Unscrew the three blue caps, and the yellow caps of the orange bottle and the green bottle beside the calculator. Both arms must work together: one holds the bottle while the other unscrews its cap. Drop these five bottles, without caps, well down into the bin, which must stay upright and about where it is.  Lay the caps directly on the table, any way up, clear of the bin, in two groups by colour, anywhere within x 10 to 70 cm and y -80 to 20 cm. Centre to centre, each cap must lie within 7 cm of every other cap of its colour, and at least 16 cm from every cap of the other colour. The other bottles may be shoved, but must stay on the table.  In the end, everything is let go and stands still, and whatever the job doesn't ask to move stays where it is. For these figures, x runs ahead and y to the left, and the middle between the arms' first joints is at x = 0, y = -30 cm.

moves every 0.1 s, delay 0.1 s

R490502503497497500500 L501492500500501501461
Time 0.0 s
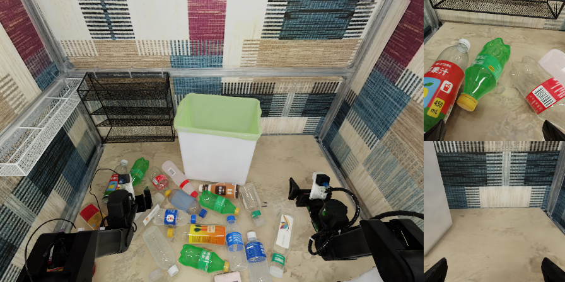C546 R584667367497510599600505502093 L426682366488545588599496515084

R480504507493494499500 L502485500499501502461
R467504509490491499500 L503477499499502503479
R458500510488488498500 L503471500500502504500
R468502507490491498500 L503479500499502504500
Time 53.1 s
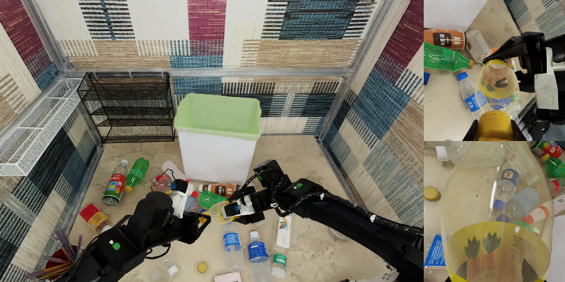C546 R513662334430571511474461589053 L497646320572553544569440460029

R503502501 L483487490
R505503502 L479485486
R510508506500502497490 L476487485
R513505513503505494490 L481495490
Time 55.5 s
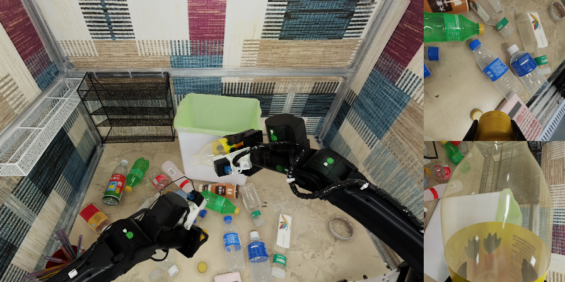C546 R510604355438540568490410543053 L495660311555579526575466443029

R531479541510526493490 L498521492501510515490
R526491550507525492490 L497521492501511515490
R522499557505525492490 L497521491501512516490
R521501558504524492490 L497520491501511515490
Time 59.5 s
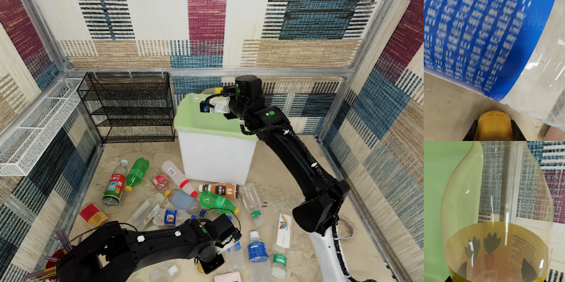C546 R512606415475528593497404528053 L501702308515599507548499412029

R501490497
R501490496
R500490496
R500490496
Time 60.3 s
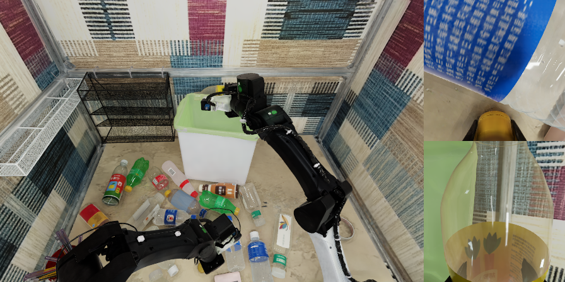C546 R513603414475526593498404526053 L501702308515599507549499413029

R498500500
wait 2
R499500500500500500540 L500500500499500500514
R499500500500500500540 L500500500499500500512
R499500500500500500533 L500499500500500500511
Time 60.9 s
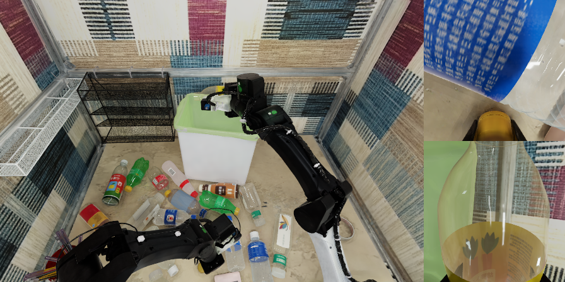C546 R513603414475526593499404526091 L501702308515599507549499413040

R499502501
R499503501
R499505501
R498506501
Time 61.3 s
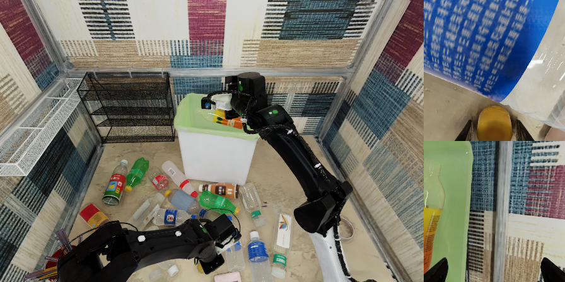C546 R513601414475524594499403525092 L501702308515599507549499413040

R498508501
R498508501
R498507501
R499507502
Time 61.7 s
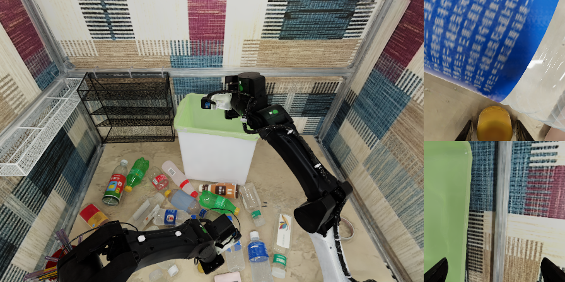C546 R513601414475524594499403525092 L501702308515599507549499413040

R499507502 L501499501
R499507502
R499507502
R499507502
R499507502
R499507502
R499506502
R499506502
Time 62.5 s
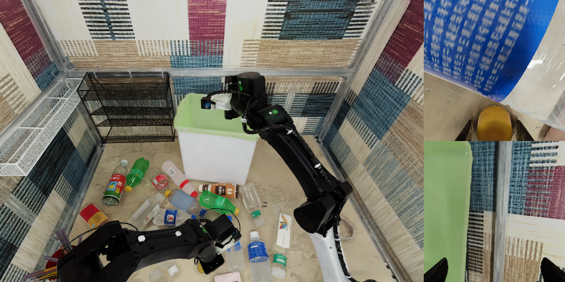C546 R513602414475525594499403525092 L501702308515599507549499413040

R499505501
hold
R501495499
R501495498
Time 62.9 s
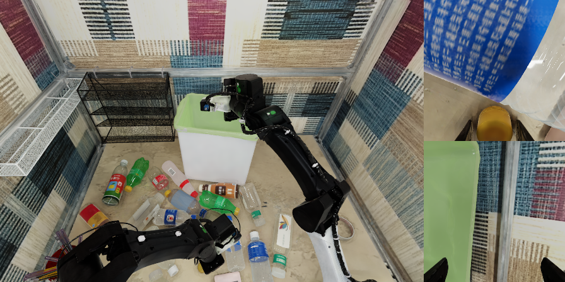C546 R512604414475527593498404527092 L501702308515599507549499413040

R501495499
R501495499
R501494499
R501494499
R501494499
R501494499
R501495499
R501495499
R501496499
R501496499
R496495488498498502500 L500494500
R490494477495496504500 L500488500
R485493463492494505500 L500482500
R483492453489493506500 L502478501
R486494457490493505500 L501481501
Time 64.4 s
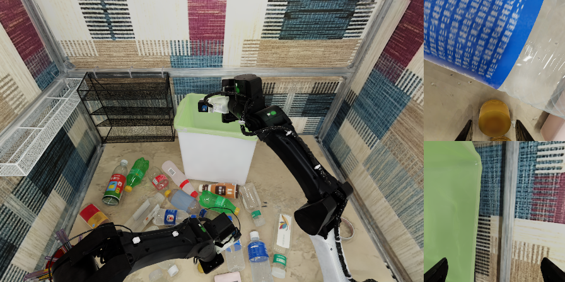C546 R509602407470530591501405532092 L501698308516598508549499413040

R489499458488494505500 L500480500
R491507458486494503500 L499479499
R489511454484494503500 L499476499500500500500
R492511465487495502500 L499482499
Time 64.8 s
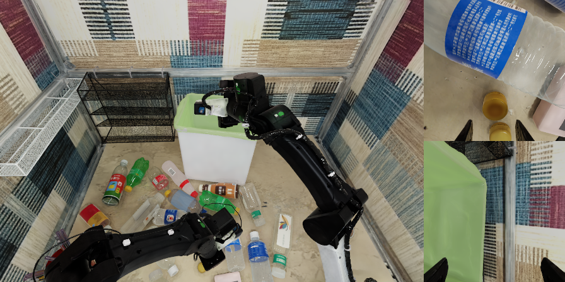C546 R505599394463536586504408540092 L502692309516598508549499413040

R494509463487495502500 L498482498502500499500
R497510461486496502500 L498481498503500499500
R496511453484495502500 L498476499504499498500
R493513448482494502500 L499470500506499496500
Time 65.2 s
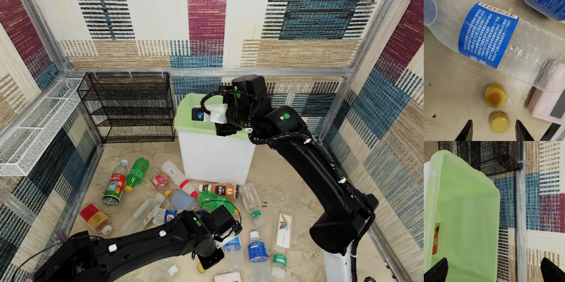C546 R503599383458543580505413549092 L501686308518598510548500413040

R492516448481494503500 L498467502508498494500
R495519458483495501500 L498472502508498495500
R490531466481496500500 L497472503509498494500
R485538471479497500500 L496472504509498494500
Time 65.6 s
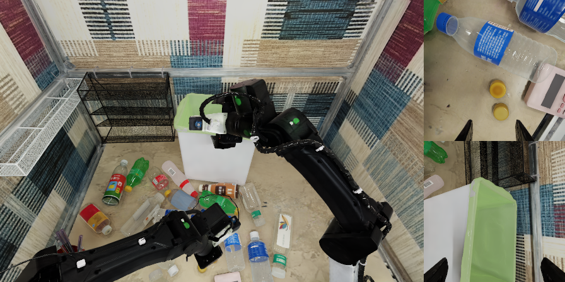C546 R500600370452551571506421561092 L500676309525595519550504413040

R486537477482497499500 L496478504508498495500
R482544483482497499500 L496478504508498495500
R479551489481498498500 L495480505508498495500
R475556491481498497500 L495480505508498495500
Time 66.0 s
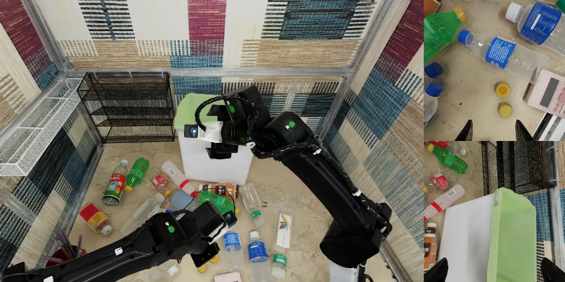C546 R496607365450559563506430571092 L499667310532591528552508415040

R472560491480498497500 L494478505508497494500
R472562491480498497500 L493479505508497495500
R473562490479499497500 L493479506508497495500
R481549492484499496500 L495487505506498497500
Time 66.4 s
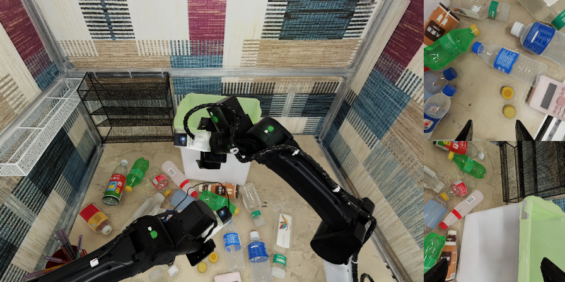C546 R488619363449568553506441581092 L497659311538585537554512417040

R482550490484499496500 L494487505506497496500
R482549488483499496500 L493485505507497496500
R479552486482499497500 L492480505508497495500
R484547488485499496500 L495485505507498496500
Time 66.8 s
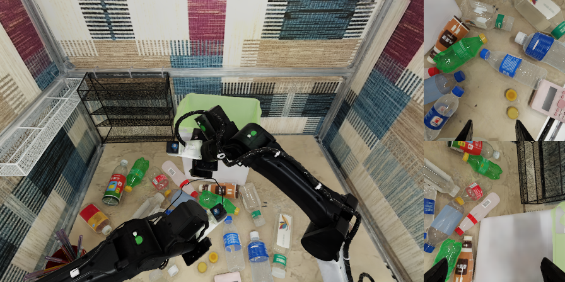C546 R483630361450574545505451587092 L495653311542580543556514419040

R485549486484500496500 L494486505507498496500
R485550484483500496500 L493485505507497496500
R482558482481500495500 L491481505508497494500
R486554485483499494500 L494485506507497496500
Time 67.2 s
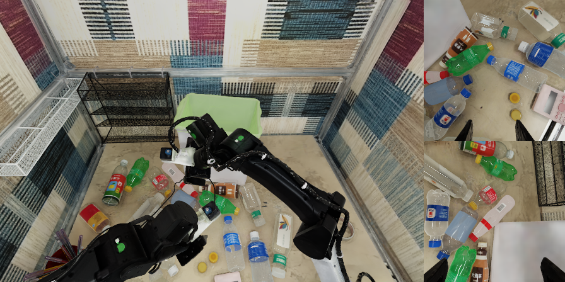C546 R478638358450578537506461592092 L493646311546574549559516421040

R487556483483500493500 L493485506507497496500
R489553481482501494500 L492485506508496496500
R487555478481501494500 L490480506509496494500
R491548481484500494500 L492484506507497495500
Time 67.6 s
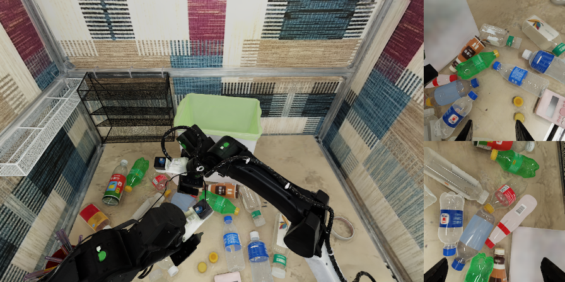C546 R473649354453584528507472596092 L490641311549568555562518423040

R492552480483500493500 L493485506507497495500
R493549479483501493500 L493486506507497496500
R493550478483501493500 L493485505507497496500
R495546479485501493500 L495488506507497497500
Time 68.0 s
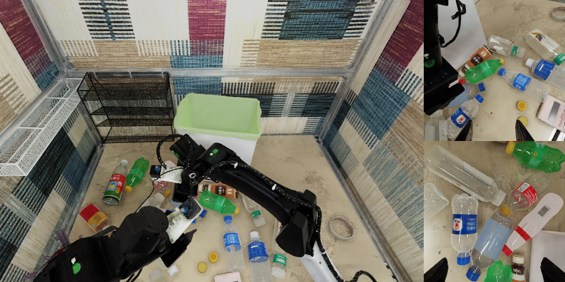C546 R470660351456588519508483598092 L486635311552561560564519426040

R497540480486500494500 L496490506506497497500
R499534482487500494500 L497491506505497497500
R500535483488500494500 L498492506505498498500
R501536484489500493500 L499492506504498498500
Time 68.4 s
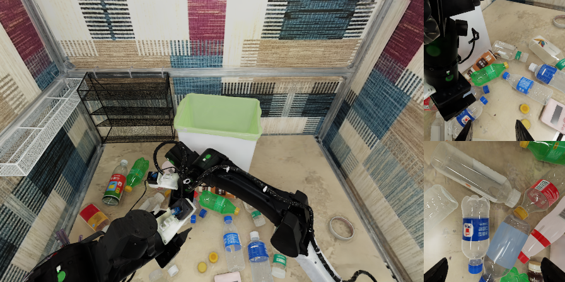C546 R468665348457589513509490599092 L484632310552557563566519428040

R501532484490500494500 L500493506504498498500
R502530485490499494500 L500494506504498498500
R503532485490499494500 L500493506504498498500
R503534485490499493500 L500493506504498498500
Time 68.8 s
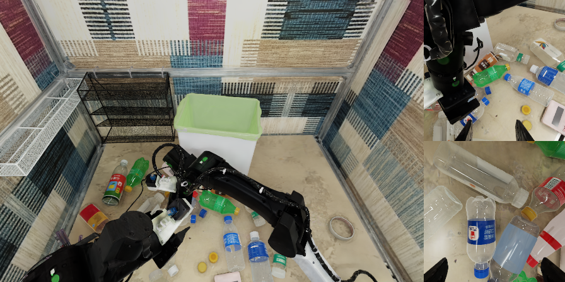C546 R467667346458590511510493599092 L483630310553555565567520429040

R503534485490499493500 L500494506504498498500
R503531486491499493500 L501494506503498498500
R504528487492499494500 L502496506503499498500
R505524489493498494500 L503497506503499499500
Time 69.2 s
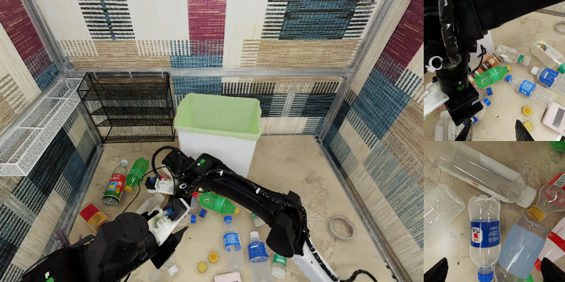C546 R467671345459591508511496599092 L482630310553554566568520429040

R505521489493498495500 L504497506
R505521489494498495500 L504497506
R505521490494498495500 L504497505
R505520491494498495500 L503499504
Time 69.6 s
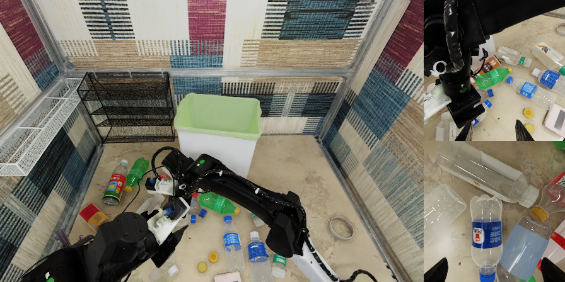C546 R467672344460591507511497599092 L482629311553552567568521430040

R504516493496499496500 L502500503
R503509495497499497500 L501501502
R502502497
R500497500
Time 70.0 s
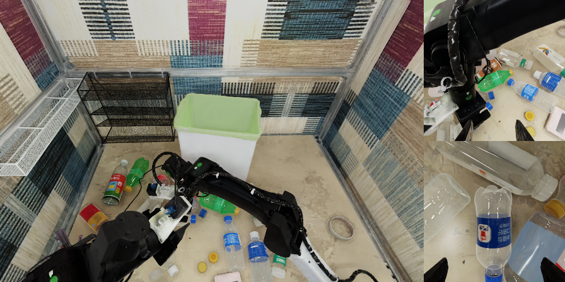C546 R468677342464593502510502600092 L483628312553552568568521430040

R499496502
R498496502
R498496502
R499497502
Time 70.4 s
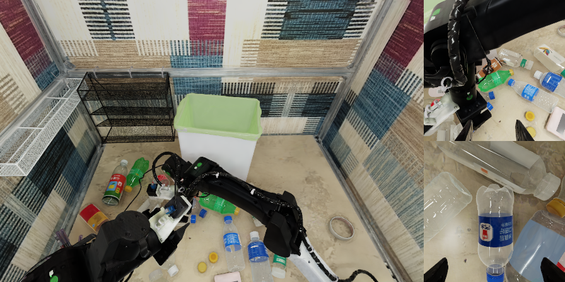C546 R468676342464593502510502600092 L483628312553552568569521430040

R499499501
hold
hold
hold
R494514501501499500479
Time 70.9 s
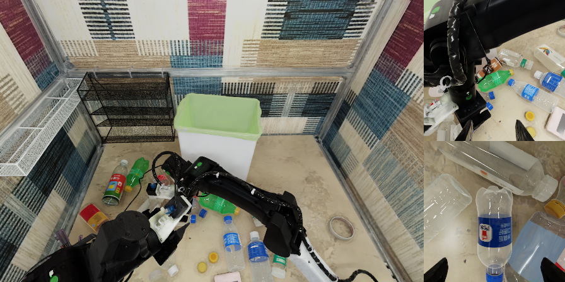C546 R468676342463593502510502600092 L483628312553552568569521430040

R489528501501499500479
R488530501501499500488
R487536500
R486532501
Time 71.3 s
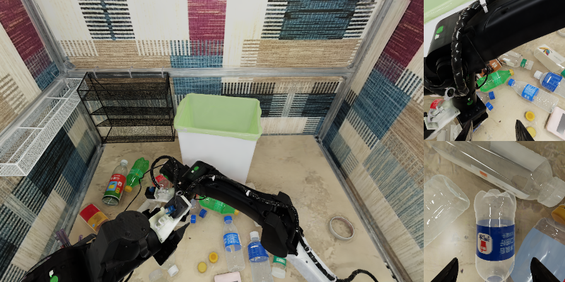C546 R465683342464593501508502600071 L483628312552552568569521430040

R486528503
R488525503
R490521503
R493513504
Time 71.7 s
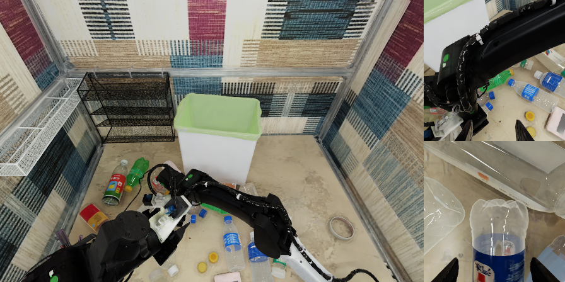C546 R462692342464593501507502600071 L483628312552552568569521430040

R494510504
R495508504
R494509504
R494510503
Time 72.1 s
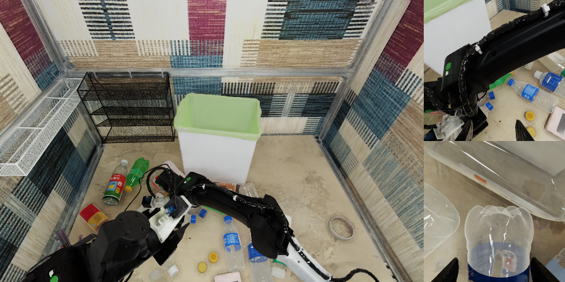C546 R460695342464593501507502600071 L483629312552552568569521430040

R494510503
R495509504
R496507504
R497505505
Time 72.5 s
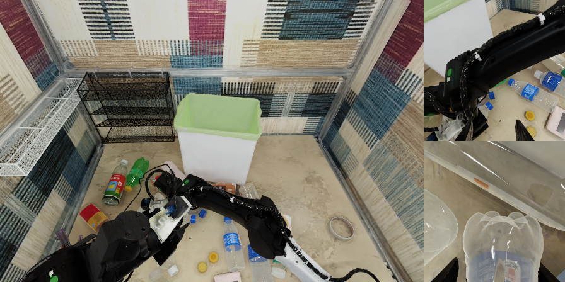C546 R459697341464593501506502600071 L483629312552552568569521430040

R498503505
R499502504
R500502504
R500501504
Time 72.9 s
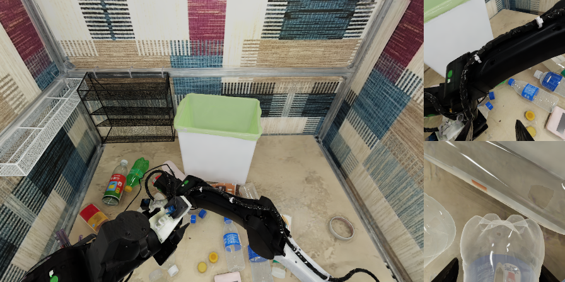C546 R459698342463593501507502600071 L483629312552552568569521430040

R500502503
R501502503
R501502502
R501502501
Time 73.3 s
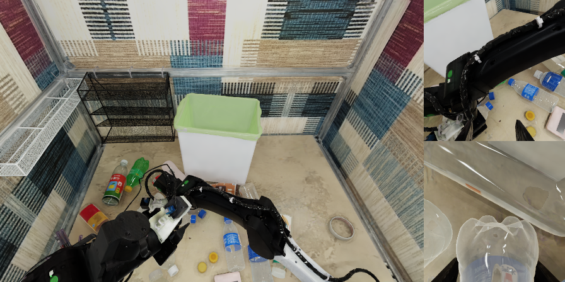C546 R458697342463593502508501600071 L483629312552552568569521430040

R501502500
R501502500
hold
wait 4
R501500499500499500460 L500500500500500500513
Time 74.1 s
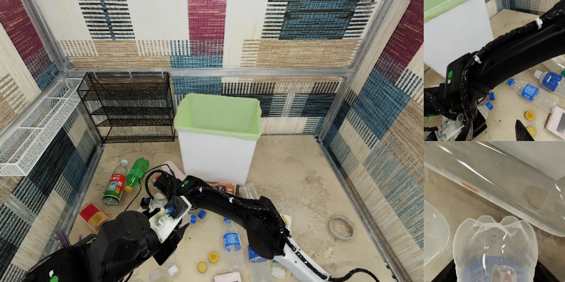C546 R458698343463593503508500600071 L483629312552552568569521430040

R501500499500499500460 L500500500500500500513
R501500499500499500460 L500500500500500500507
R501500499500500500460
R501500499500500500460
